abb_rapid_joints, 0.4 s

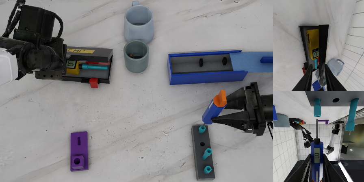R joints -8 99 57 -71 -74 65, 255 -176 148, 1 97 -25, -100 1 0, 28. L joints -15 101 70 -25 -5 -99, 435 209 96, 54 -5 -84, 84 -6 54, 30. Camera 10 -4 703, 47 1 -88, 0 -100 -1
T_ROB_R: MoveAbsJ [-7.5,98.9,56.9,-71.5,-74.1,65.2], vmax, fine, tool0;
T_ROB_R: g_MoveTo 27.9;
T_ROB_L: MoveAbsJ [-14.8,101.5,70.0,-25.5,-5.2,-98.5], vmax, fine, tool0;
T_ROB_L: g_MoveTo 29.6;

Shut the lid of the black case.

T_ROB_R: g_MoveTo 22.6;
T_ROB_L: MoveAbsJ [-16.7,95.7,49.4,-0.5,-7.9,-99.0], vmax, fine, tool0;
T_ROB_L: g_MoveTo 28.3;
